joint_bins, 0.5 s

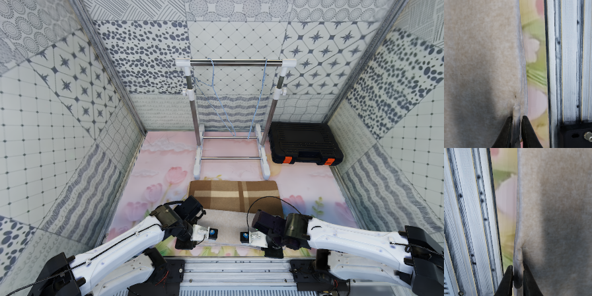R joints 64 71 38 -47 -7 -20, 74 -99 53, -5 21 -98, 100 -7 -6, 9. L joints -42 59 32 -54 12 52, 97 166 52, -8 -26 -96, -99 9 6, 9. Camera -42 61 799, 63 0 -78, 0 -100 0

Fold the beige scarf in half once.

129 129 126 131 128 128 0 127 126 124 131 128 127 0
